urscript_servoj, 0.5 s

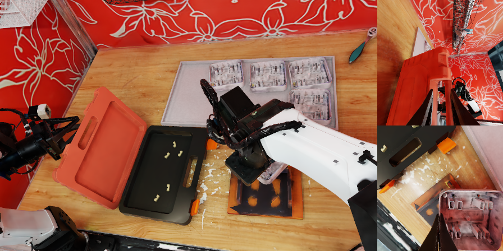R joints 42 81 52 -45 -4 -11, 211 -105 90, 16 23 -96, 79 -61 -1, 2. L joints 44 70 36 -44 82 -3, 250 309 195, 70 -71 -13, -1 -19 98, 32. Camera -92 -191 705, 53 32 -79, 19 -95 -26
servoj([0.7333, 1.4205, 0.9157, -0.7865, -0.0647, -0.1978]) # right
rq_move(249) # right
servoj([0.7661, 1.2169, 0.6274, -0.7716, 1.4320, -0.0607]) # left
rq_move(168) # left

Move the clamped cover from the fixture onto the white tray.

servoj([0.6559, 1.8907, 1.4532, -0.8648, 0.1894, 0.5614]) # right
rq_move(255) # right
rq_move(167) # left
